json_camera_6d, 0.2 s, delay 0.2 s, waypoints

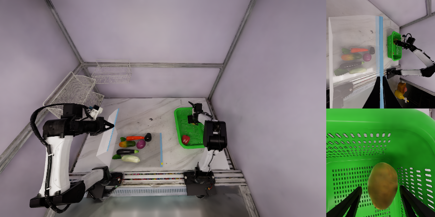R 273 101 1022, 10 22 97, 99 -7 -8, 79. L -282 96 635, 58 10 81, 76 -43 -49, 3. Camera 911, 2 -63 -78
{"right": {"position": [0.273, 0.101, 1.022], "rotation": [-0.055, -0.974, 0.222, 0.994, -0.075, -0.083], "gripper": 0.079}, "left": {"position": [-0.282, 0.096, 0.635], "rotation": [-0.300, -0.896, 0.329, 0.758, -0.433, -0.489], "gripper": 0.003}}

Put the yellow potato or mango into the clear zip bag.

{"right": {"position": [0.275, 0.106, 1.041], "rotation": [-0.049, -0.971, 0.233, 0.994, -0.071, -0.086], "gripper": 0.080}, "left": {"position": [-0.282, 0.097, 0.632], "rotation": [-0.297, -0.900, 0.320, 0.756, -0.426, -0.497], "gripper": 0.000}}
